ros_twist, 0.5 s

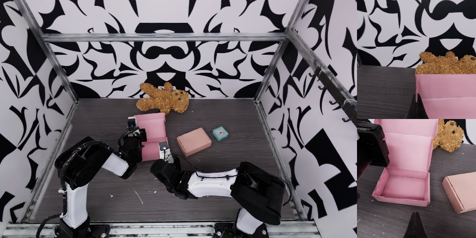R 279 -3 123, 85 23 -48, 27 -96 1, 0. L 444 140 148, 99 13 0, 13 -99 -3, 0. Camera -120 -52 878, 63 -2 -78, -1 -100 1

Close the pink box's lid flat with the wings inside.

right_twist: {linear: {x: 0.000, y: 0.000, z: 0.000}, angular: {x: 0.00, y: 0.00, z: 0.00}}
right_gripper: {position: 0.000}
left_twist: {linear: {x: 0.000, y: -0.002, z: 0.001}, angular: {x: 0.02, y: 0.00, z: 0.05}}
left_gripper: {position: 0.000}
